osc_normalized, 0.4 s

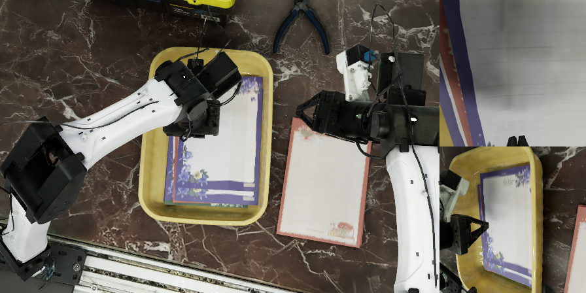R 340 -153 212, 17 61 -77, 11 -79 -60, 46. L 310 47 54, -2 -6 -100, 17 -98 6, 0. Camera 74 -53 1078, 20 4 -98, 21 -98 0

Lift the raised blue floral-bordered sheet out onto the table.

[-0.001, 0.031, -0.051, -0.034, -0.006, 0.002, -0.06, 0.003, -0.007, -0.202, -0.006, -0.002, -0.007, 1.00]
